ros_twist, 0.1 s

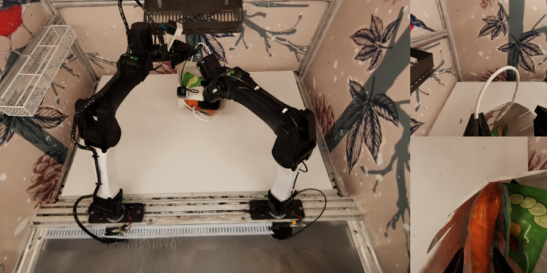R 370 -27 217, 41 38 -83, 90 -4 43, 33. L 482 -9 363, 14 -99 -6, -99 -13 -9, 3. Camera -182 -43 855, 52 0 -85, -2 -100 -2

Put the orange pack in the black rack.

right_twist: {linear: {x: 0.009, y: 0.011, z: -0.028}, angular: {x: 0.00, y: 0.00, z: 0.00}}
right_gripper: {position: 0.032}
left_twist: {linear: {x: 0.000, y: 0.000, z: 0.000}, angular: {x: 0.00, y: 0.00, z: 0.00}}
left_gripper: {position: 0.000}
